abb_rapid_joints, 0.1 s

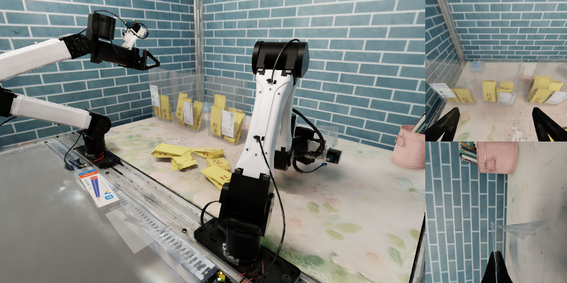R joints 18 123 37 81 36 91, 458 -260 77, 95 -31 -8, -9 -2 -100, 1. L joints -3 26 41 -31 -3 -1, 235 301 292, 96 1 -27, 1 -100 0, 88. Camera -292 -502 377, 67 63 -39, 68 -73 0
T_ROB_R: MoveAbsJ [18.0,123.3,37.0,80.7,35.8,90.6], vmax, fine, tool0;
T_ROB_R: g_MoveTo 1.5;
T_ROB_L: MoveAbsJ [-2.6,26.2,41.4,-30.8,-3.2,-1.2], vmax, fine, tool0;
T_ROB_L: g_MoveTo 88.5;

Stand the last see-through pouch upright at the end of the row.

T_ROB_R: MoveAbsJ [17.8,113.7,37.9,72.4,34.7,89.4], vmax, fine, tool0;
T_ROB_R: g_MoveTo 0.0;
T_ROB_L: g_MoveTo 88.6;
